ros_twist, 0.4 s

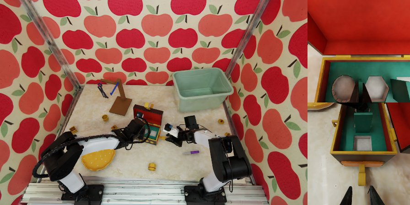R 283 -132 53, 19 74 -65, 97 -26 -2, 28. L 335 35 76, 67 -20 -71, -28 -96 0, 5. Camera -87 -64 885, 61 2 -79, 1 -100 -1

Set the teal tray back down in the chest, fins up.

right_twist: {linear: {x: 0.000, y: 0.000, z: 0.000}, angular: {x: 0.00, y: 0.00, z: 0.00}}
right_gripper: {position: 0.028}
left_twist: {linear: {x: 0.001, y: 0.001, z: -0.001}, angular: {x: 0.00, y: 0.00, z: 0.00}}
left_gripper: {position: 0.000}
